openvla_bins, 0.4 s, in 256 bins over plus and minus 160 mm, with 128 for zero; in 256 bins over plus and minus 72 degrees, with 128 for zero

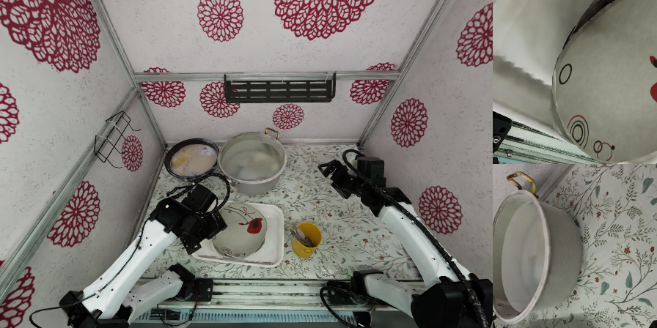R 311 44 769, -31 -19 93, 67 65 35, 94. L -119 242 687, 24 52 82, 80 -58 13, 94. Camera 857, -2 -64 -76

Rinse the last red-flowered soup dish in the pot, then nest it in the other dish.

done
